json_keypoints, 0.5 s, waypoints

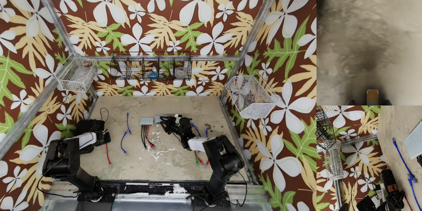R 392 -40 172, 61 77 -16, -25 -1 -97, 42. L 319 357 15, 35 16 -93, 39 -92 -1, 29. Camera -97 -48 886, 65 4 -76, 4 -100 -2
{"right": {"points": [318.2, -132.8, 191.4, 399.5, -39.9, 201.8, 383.9, -40.2, 141.8]}, "left": {"points": [277.7, 338.3, 126.2, 328.7, 334.7, 14.9, 309.5, 380.0, 15.5]}}

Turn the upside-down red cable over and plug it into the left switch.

{"right": {"points": [318.2, -132.8, 191.4, 399.6, -39.9, 201.9, 383.8, -40.2, 141.6]}, "left": {"points": [278.1, 337.3, 126.0, 329.2, 331.1, 14.7, 310.3, 377.7, 14.8]}}
